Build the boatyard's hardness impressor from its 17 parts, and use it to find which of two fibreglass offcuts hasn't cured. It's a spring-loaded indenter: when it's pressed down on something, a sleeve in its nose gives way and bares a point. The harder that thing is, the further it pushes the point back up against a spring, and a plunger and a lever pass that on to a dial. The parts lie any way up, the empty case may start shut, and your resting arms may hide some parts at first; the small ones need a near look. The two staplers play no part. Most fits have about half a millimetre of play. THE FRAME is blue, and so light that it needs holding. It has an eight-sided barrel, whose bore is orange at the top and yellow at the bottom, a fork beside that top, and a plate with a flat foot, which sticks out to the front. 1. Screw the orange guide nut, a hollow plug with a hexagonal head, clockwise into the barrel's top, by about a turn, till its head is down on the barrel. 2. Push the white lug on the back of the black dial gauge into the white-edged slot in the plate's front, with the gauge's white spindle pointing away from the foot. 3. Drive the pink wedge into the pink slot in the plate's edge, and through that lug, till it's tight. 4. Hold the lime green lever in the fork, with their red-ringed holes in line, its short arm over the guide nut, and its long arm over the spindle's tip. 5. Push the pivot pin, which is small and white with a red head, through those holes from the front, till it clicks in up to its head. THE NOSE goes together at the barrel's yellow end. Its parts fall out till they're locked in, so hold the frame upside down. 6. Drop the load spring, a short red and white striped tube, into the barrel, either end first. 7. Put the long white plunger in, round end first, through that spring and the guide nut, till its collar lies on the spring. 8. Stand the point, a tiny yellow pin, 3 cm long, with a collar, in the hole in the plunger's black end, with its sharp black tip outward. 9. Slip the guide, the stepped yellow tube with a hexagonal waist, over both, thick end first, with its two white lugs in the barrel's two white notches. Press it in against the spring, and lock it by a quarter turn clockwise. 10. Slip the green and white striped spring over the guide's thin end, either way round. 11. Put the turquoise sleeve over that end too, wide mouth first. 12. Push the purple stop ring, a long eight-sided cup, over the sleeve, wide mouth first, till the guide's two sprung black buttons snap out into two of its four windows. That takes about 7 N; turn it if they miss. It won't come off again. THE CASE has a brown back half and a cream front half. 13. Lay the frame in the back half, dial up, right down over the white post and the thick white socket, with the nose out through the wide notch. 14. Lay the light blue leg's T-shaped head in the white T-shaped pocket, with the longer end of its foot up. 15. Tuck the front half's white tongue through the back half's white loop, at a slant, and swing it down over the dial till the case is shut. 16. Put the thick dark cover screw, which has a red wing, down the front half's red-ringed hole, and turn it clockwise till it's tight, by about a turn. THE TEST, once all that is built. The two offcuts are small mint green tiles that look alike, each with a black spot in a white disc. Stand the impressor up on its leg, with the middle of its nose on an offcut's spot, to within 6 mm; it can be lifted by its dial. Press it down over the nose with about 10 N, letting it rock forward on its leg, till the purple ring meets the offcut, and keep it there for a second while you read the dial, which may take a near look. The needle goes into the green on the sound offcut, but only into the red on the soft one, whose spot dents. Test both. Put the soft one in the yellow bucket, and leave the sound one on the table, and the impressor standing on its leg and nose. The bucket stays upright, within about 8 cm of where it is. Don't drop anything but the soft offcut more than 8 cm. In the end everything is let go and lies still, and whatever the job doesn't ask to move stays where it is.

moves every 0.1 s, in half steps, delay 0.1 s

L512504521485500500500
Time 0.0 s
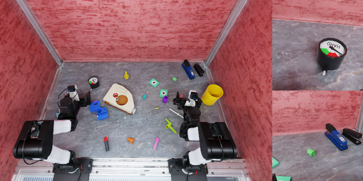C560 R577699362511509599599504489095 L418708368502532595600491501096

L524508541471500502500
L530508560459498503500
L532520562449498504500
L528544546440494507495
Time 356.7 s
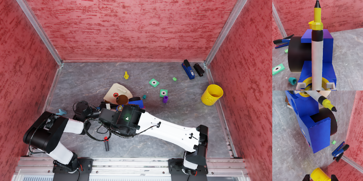C560 R502670321513573567501433574020 L483695334598503521520522404036

R483496507494512523500
R485498504494506516500
R485496504496504514500
R485496506496504514500
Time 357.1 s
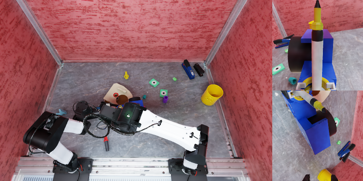C560 R501670322512575565509434575020 L483695334598503521520522404036

R485496506498504513500
R489498505498502509500
R490500503498500507500
R492500500
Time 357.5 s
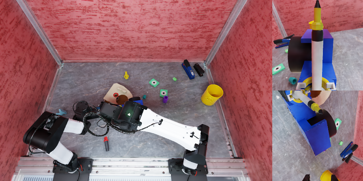C560 R501669322511577563512436576020 L483695334598503521520522405036

R494498502
R496498501
hold
hold
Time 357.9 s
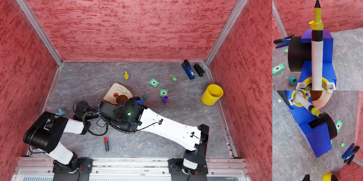C560 R500669322509577563513437576020 L483695334598503521520522405036

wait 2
R498492507499510511500
R494484514496520522500
R490478522493528533505
R491480519490530538505
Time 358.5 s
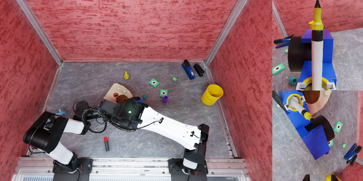C560 R499667324507578562522438575021 L483695334598503521520522405036

R491488519488530539500
R488494522489530541500
R478502533490530545500
R471512544492530546500
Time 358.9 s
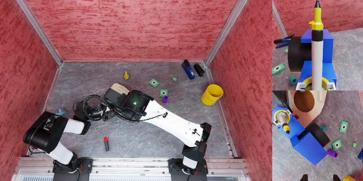C560 R498665329501581558544447573025 L483695334598503521520522405036

R464522556493530548500
R462532565495530547500
R465540573497528549500
R464540579498526551500
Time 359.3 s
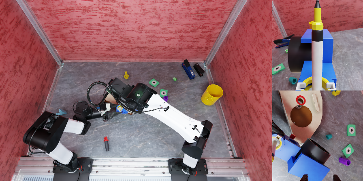C560 R496667338493582556565461565025 L483695334598503521520522405036

R468534584500524552505
R469522588505524555505
R470510561506516544500
R471510560508514541500
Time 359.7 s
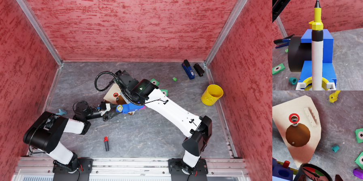C560 R496675351485581557581477554029 L483695334598503521520522405036

R476508567508514541500
R479510566507512538500
R485518577507512531500
R474526578506508527500
